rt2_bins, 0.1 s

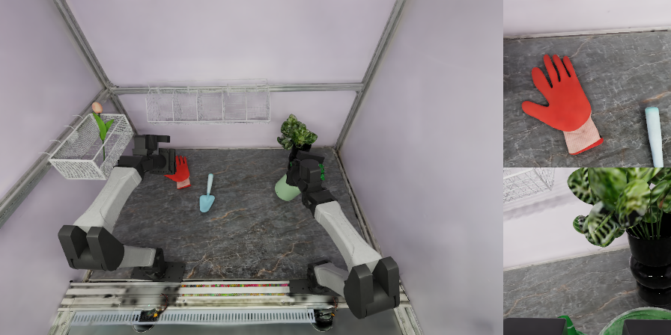R 354 -189 207, 90 21 -37, 10 -95 -29, 7. L 339 311 206, 71 2 -70, 2 -100 -1, 48. Camera -180 -79 875, 64 5 -77, 7 -100 -1

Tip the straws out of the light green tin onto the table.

0 129 118 129 133 126 119 255 128 128 128 128 128 128 88
